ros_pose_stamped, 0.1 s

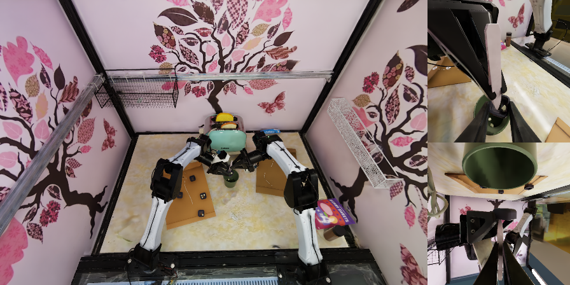R 396 -12 180, -28 89 -36, -95 -31 -4, 9. L 394 10 134, -28 -89 -37, -95 30 1, 32. Camera -85 39 907, 65 5 -76, 8 -100 0
right_pose: {position: {x: 0.3961, y: -0.0118, z: 0.1797}, orientation: {x: -0.677, y: 0.474, z: 0.446, w: 0.344}}
right_gripper: {position: 0.0090}
left_pose: {position: {x: 0.3937, y: 0.0102, z: 0.1344}, orientation: {x: 0.489, y: -0.666, z: 0.331, w: 0.456}}
left_gripper: {position: 0.0317}

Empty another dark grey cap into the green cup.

right_pose: {position: {x: 0.3961, y: -0.0109, z: 0.1844}, orientation: {x: -0.672, y: 0.470, z: 0.452, w: 0.350}}
right_gripper: {position: 0.0000}
left_pose: {position: {x: 0.3937, y: 0.0101, z: 0.1346}, orientation: {x: 0.489, y: -0.666, z: 0.331, w: 0.456}}
left_gripper: {position: 0.0199}
